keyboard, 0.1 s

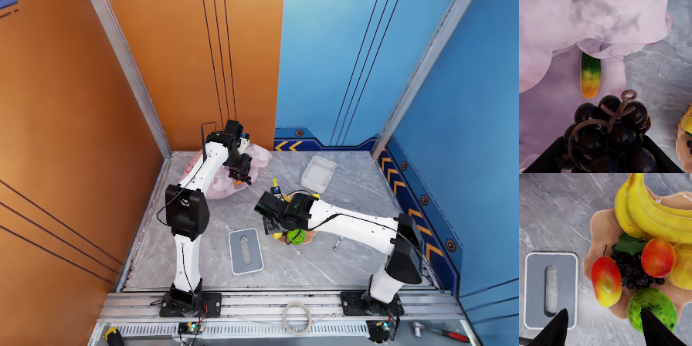R 66 710 373, -9 90 43, 98 0 20, 69. L -84 678 619, 14 90 41, 92 4 -39, 71. Camera 876, 0 76 65, 100 0 0

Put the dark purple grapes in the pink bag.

L> a11 f2 w9 i1 q1 x4
